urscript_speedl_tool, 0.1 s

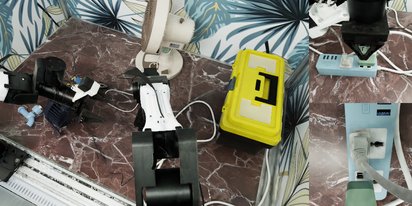R -3 657 324, 1 100 0, 97 -1 -26, 25. L -150 577 361, 90 39 -20, -21 -2 -98, 66. Camera 750, 0 83 56, 100 0 0

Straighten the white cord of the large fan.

speedl(in_tool([0.000, 0.001, -0.007, 0.00, 0.00, 0.00]), a=5) # right
rq_move(255) # right
speedl(in_tool([0.000, 0.000, 0.000, 0.00, 0.00, 0.00]), a=5) # left
rq_move(65) # left
